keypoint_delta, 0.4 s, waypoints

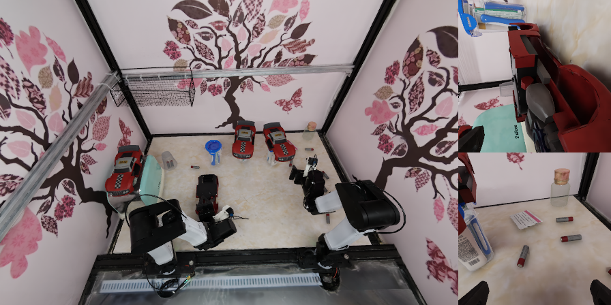R 348 753 535, 15 28 95, 99 4 -16, 92. L -132 803 370, -26 29 92, 8 96 -27, 92. Camera 860, -2 76 65, 100 3 0

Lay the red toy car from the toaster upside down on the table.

R500500500 L502486462495508494493500500
